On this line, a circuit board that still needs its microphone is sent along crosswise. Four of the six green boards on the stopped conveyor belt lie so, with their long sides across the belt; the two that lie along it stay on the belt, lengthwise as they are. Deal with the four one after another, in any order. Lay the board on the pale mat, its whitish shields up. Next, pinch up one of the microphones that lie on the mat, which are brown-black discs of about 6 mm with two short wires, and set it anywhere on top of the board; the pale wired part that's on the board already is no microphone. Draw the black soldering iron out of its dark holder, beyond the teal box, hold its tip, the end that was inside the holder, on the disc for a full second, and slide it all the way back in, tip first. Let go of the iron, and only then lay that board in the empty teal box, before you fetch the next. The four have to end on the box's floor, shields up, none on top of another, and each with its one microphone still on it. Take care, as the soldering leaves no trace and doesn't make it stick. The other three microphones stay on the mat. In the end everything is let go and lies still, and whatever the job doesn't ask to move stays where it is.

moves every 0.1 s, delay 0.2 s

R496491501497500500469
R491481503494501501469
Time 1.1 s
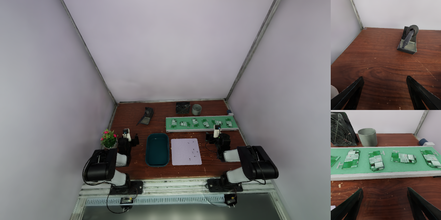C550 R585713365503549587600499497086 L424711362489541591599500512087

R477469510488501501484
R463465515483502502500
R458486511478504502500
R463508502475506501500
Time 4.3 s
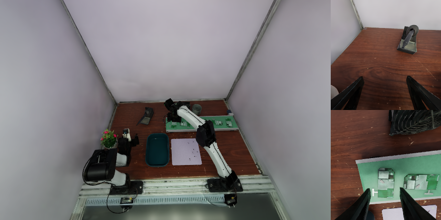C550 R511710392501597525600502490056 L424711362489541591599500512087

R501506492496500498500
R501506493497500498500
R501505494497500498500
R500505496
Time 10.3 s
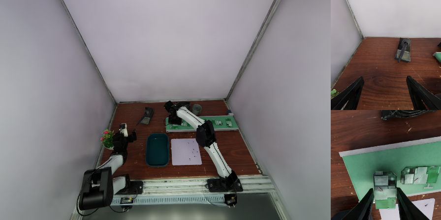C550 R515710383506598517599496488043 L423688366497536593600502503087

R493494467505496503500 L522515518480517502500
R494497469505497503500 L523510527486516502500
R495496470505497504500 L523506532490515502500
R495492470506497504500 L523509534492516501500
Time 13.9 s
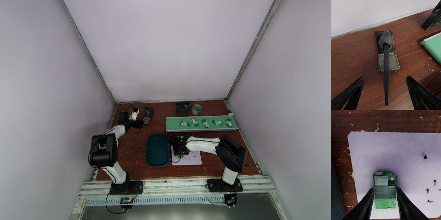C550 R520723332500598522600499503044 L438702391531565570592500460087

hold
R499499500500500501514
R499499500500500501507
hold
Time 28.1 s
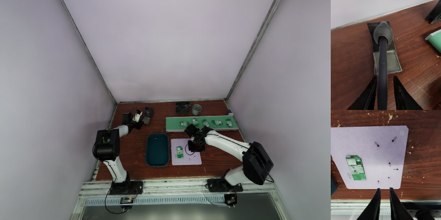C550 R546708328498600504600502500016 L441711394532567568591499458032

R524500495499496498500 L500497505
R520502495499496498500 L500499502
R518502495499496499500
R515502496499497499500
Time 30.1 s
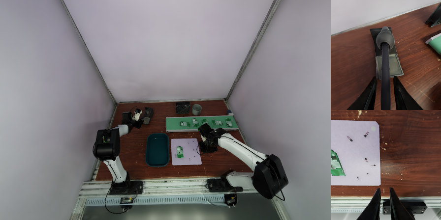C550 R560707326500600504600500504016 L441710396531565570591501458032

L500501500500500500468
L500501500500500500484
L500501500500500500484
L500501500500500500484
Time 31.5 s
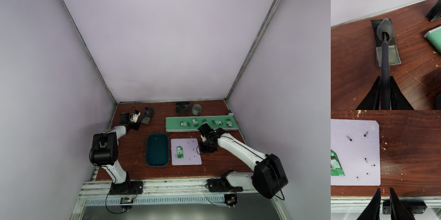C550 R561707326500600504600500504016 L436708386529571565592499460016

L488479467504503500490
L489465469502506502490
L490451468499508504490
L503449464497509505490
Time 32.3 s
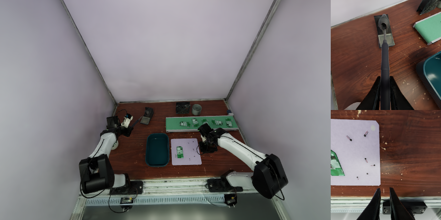C550 R561707326500600504600500504016 L433692364528576559590502455016

L523482473496504506490
L528477471497504506490
L523476478499503504490
L521476479499501504490
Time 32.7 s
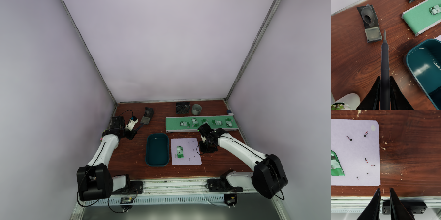C550 R561707326500600504600500504016 L442690355528582549586502448016

L522478477498500505490
L527477472497501505490
L521478478498500504490
L518478479498498504490
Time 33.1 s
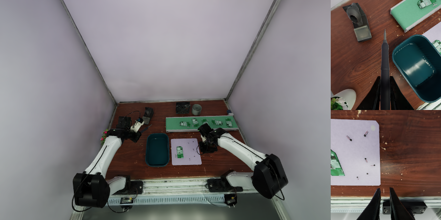C550 R561707326500600504600500504016 L452687348526586543582503443016

L519480478497498505490
L526479473497499505490
L519482479498499503490
L517484479497498504490
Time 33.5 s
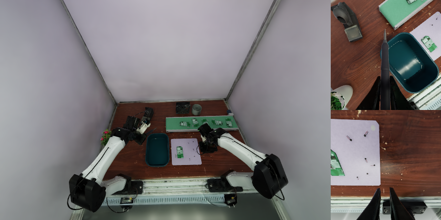C550 R561707326500600504600500504016 L461682341524590538579505439016

L518485479496497505490
L526483475495499505490
L520485481497498503490
L517487481496497504490
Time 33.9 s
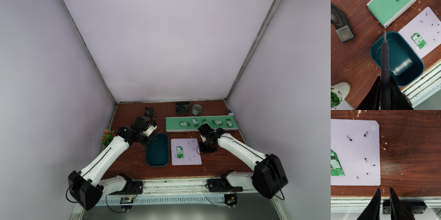C550 R561707326500600504600500504016 L471679334521592532576504435016

L518487480496497506490
L525486476495499506490
L518487481497499504490
L516493482496498505490
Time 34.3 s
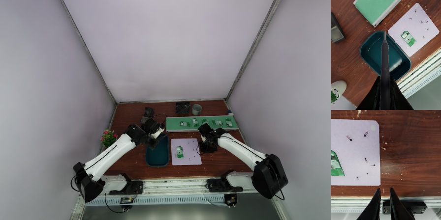C550 R561707326500600504600500504016 L481676328518595525574504433016

L518498482495498507490
L527500480494500508490
L520500484496500506490
L514506489496499505490
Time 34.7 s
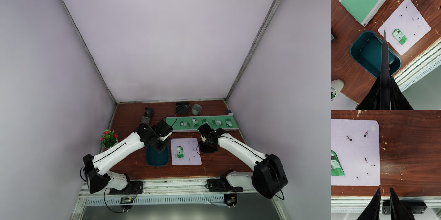C550 R561707326500600504600500504016 L491676322513597518571504430016

L510511493496499505490
L513514494495500505490
L514514494495501505490
L512509494496502503490
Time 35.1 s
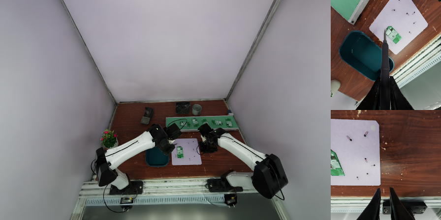C550 R561707326500600504600500504016 L497682319507599513570504429016

L509504496
L506502497499501500490
L505501498
L504502499499500500490
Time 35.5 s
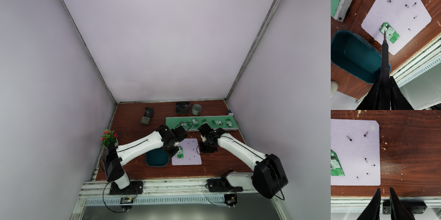C550 R561707326500600504600500504016 L501686318504600508569504428016

L504503499
L503503499499501501490
L503503499
L502500499
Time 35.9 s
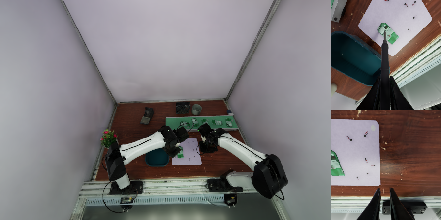C550 R561707326500600504600500504016 L503689318503600507569503427016

L500497499
L499495498
L499494498
L498494498
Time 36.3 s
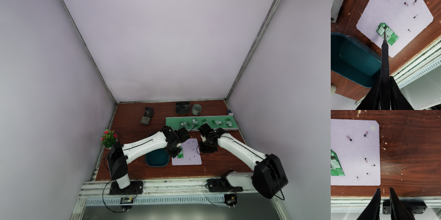C550 R561707326500600504600500504016 L504690318502600507568503427016

L498494498
L498495499
L498495499
L497495499
L497496499
L498497499
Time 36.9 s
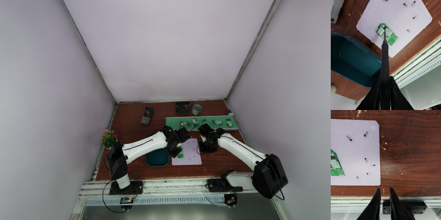C550 R561707326500600504600500504016 L504690318502600507568503427016

L499497499
L499497500
L500497500
L500497500
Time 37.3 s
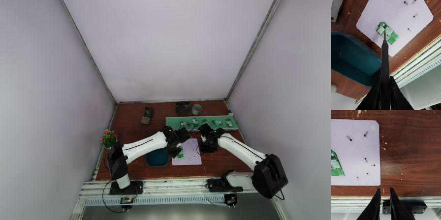C550 R561707326500600504600500504016 L503690318502600506568504427016

hold
hold
hold
hold
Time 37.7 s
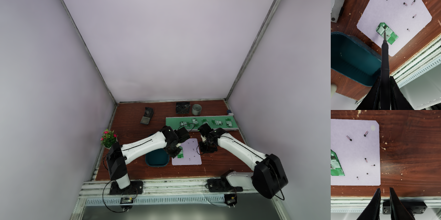C550 R561707326500600504600500504016 L503689318502600507568503427016

L500501499499500500490
L500502498
L499503496499501501490
L499505493498502502490
L498506491498503502490
L497507491498502502490
L497507494498501502490
L496507495
L496507497
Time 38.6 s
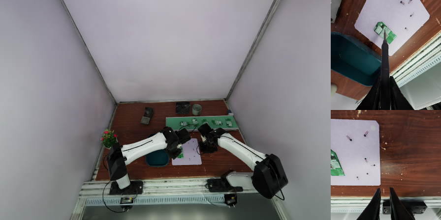C550 R561707326500600504600500504016 L504689316502600506566503425016

L495507497
L495507497
L495507497
L496506497
L498504498
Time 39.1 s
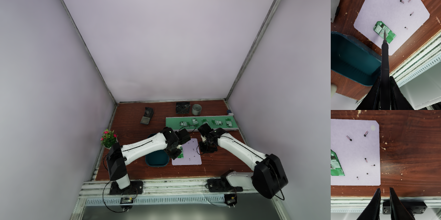C550 R561707326500600504600500504016 L503690316502600506566503425016

hold
hold
hold
L501502500
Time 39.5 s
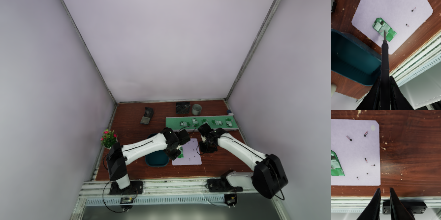C550 R561707326500600504600500504016 L502691315500600504566503425016

L501503500500501501490
L501504500
L500505500500500502490
L499506500
L499506500499500502490
L499507500
L499506500499501502490
L500506500
L500505500
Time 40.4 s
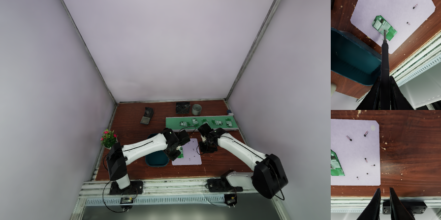C550 R561707326500600504600500504016 L502692314499600504566503425016

L501505501
L501505501
L501505501
L501504501
L501504501
L501504500
L501502500
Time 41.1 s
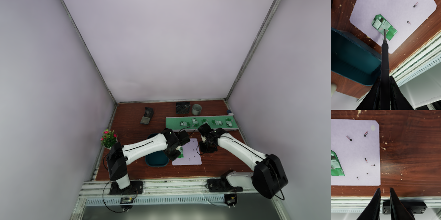C550 R561707326500600504600500504016 L502692314499600503566503425016

hold
hold
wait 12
R500500500500500500540 L501497501501499499490
R500500500500500500540 L502493502502499498490
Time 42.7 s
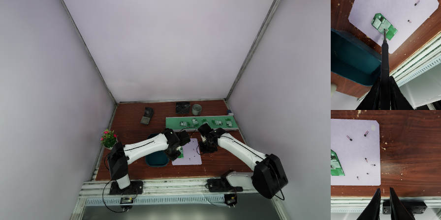C550 R561707326500600504600500504016 L502693315498600503565504424016

R500500500500500500521 L499479499504498496490
L496465496506496495490
L495466497506496495490
R500498507 L485458500509494493490
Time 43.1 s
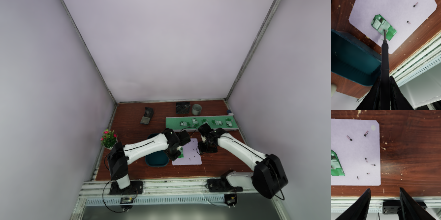C550 R561707326500600504600500504055 L503691314500600504566503425016

R500497515 L475455503511492492490
R499495522 L468451505513490492490
R497491535502498501500 L461461512513490492490
R496488543502496501500 L456475519513490493490
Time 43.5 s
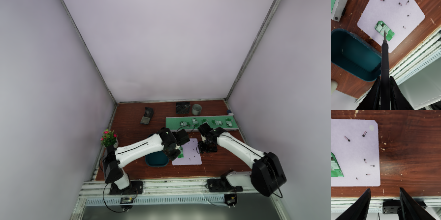C550 R561708328501600502600499503055 L500680313506599512569504427016

R497488548502495501500 L451488526512489494490
R498491534501495501500 L465494522510492496490
R498493531501495501500 L471497524510495495490
R498494533500495500500 L473500526511496494490
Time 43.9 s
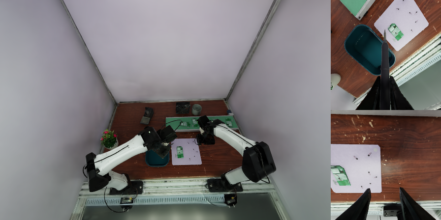C550 R560705342500600503600500504055 L486675318509597521577506436016

R498494543500495500500 L466504531512495493490
R498495534501496500500 L474499524511497494490
R499496533501496500500 L478497525512499493490
R499496534500496500500 L478499527512499492490
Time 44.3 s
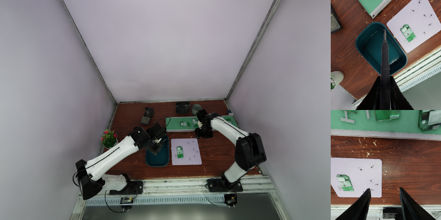C550 R559705353500600503600500506055 L476678324510596527581508442016

R499497543500496500500 L470503532512497491490
R500499533500496500500 L478500525511498493490
R500500530499496500500 L482498525512500492490
R500501531499496500500 L481498528513501492490
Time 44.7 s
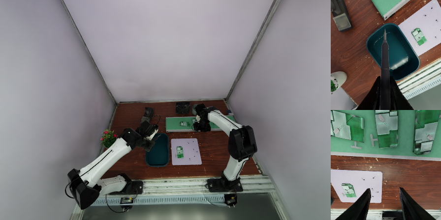C550 R558705365500600504600500508055 L466681331512594533585508447016

R499502541499496500500 L473501533513498491490
R500503531499496500500 L480497527512499493490
R500505529499496500500 L484496527514501492490
R500507529498496500500 L483497530515501492490
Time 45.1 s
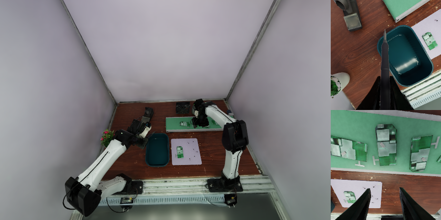C550 R557706377500600504599500510055 L456684337513592538588507452016

R500509538499496500500 L475499534515499491490
R501509528498497500500 L482496529514500493490
R501509519498497500500 L484494531515502493490
R501507513497497500500 L483496533515502493490
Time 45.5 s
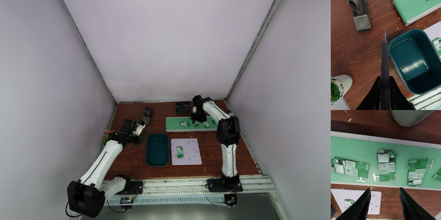C550 R557709388500600504599500513055 L448687344516588544590505457016

R500507517498497500500 L475500537515499493490
R500507513499497500500 L482499531514500495490
R501506505 L485500532515501494490
R502502499 L485501535516501494490
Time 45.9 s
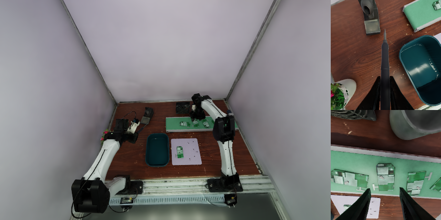C550 R556711393500600503599500514055 L440690351518585550592503461016

L478505540517499493490
L484500533515500495490
L494500533515501496490
L501499532516502496490
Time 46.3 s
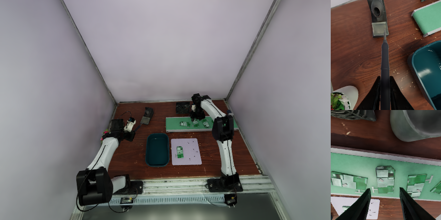C550 R557711393500600502599499515055 L433696358520581554594501465016

L502503532515501496490
L501504527513500496490
L500499525513499497490
L501491521512499497490
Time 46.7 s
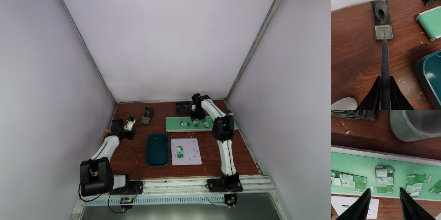C550 R557711393500600502599499516055 L433701364522578558593501464016

L502489519511500497490
L504489518510500498490
L505491518509500498490
L505491518509500498490
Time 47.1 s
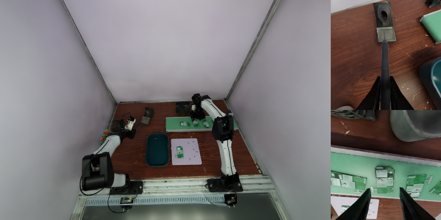C550 R557711393500600502599500516055 L432703367521576561594501465016

L505489518509500498490
L503488519509500499490
L502486517509500499490
L501484516509500499490
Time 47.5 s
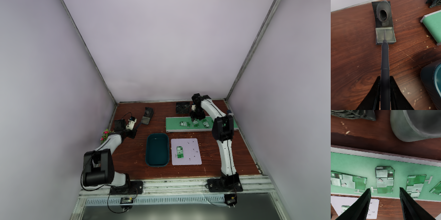C550 R557711393500600502599500516055 L434705369523576560594500465016

L500481515510499499490
L500480515510499499490
L500481515510499499490
L500481514510500500490
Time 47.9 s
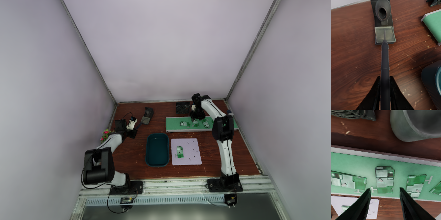C550 R557711393500600502599500516055 L434706369523576560594500465016

L500482513509500500490
L500485510507500500490
L501488507505500500490
L501491503503500500490
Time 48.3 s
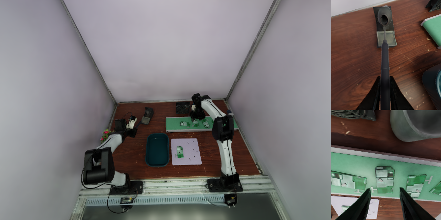C550 R557711393500600502599500516055 L434704372522573564594502466016

L501494501
L500496500
hold
hold
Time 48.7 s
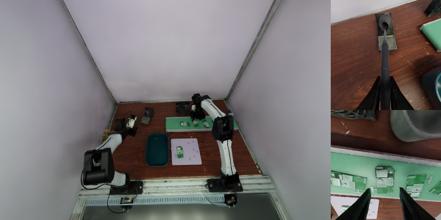C550 R557711393500600502599500516055 L434702373522571567594503466016

L500501498
L500501498
L500501498
L500502498
L500503498
L500503498
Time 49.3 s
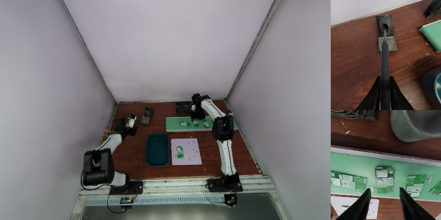C550 R557711393500600502599500516055 L434701373522571567594503466016

L500503498
L501504503498501500490
L503505509
L503505509
L502507507
L500509502
L500508501
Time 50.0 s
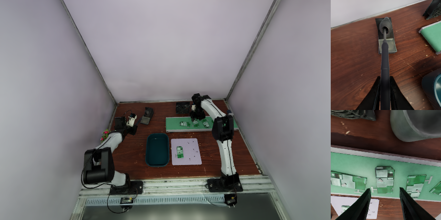C550 R557711393500600502599500516055 L435700375523571567594503465016

L500508501
L500508501
L501508506498501499490
L502506511
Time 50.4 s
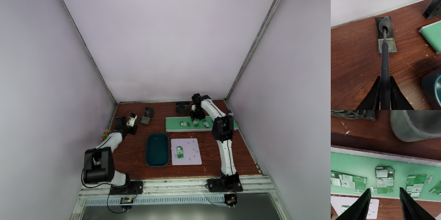C550 R557711393500600502599500516055 L435701375523571566594502465016

L505504518499502500490
L508502522500503500490
L509502525500504500490
L509504525500503500490
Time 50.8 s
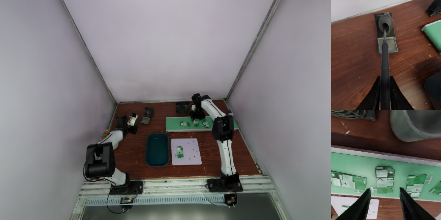C550 R557711393500600502599500516055 L436704380524573564593501463016

L508505524500503500490
L509505522500503500490
L506503515
L505503513
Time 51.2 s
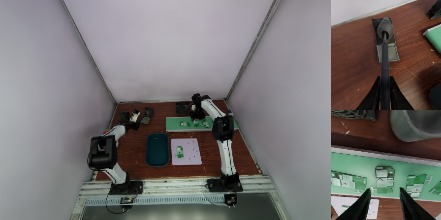C550 R557711393500600502599500516055 L438705388526573563592501461016

L504503511500502500490
L504503512
L504503511
L505503508
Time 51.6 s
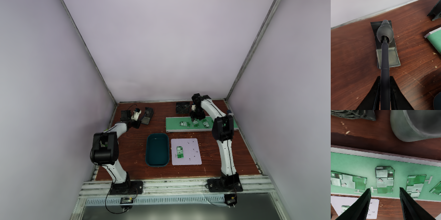C550 R557711393500600502599500516055 L439706392527573562591501460016

L505503507
L503503505
L502503506500501500490
L502503507
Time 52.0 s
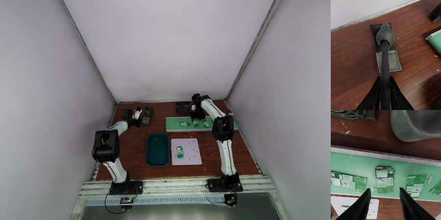C550 R557711393500600502599500516055 L441707394527573562591501459016

L502503506
L502502503
L501502501
hold
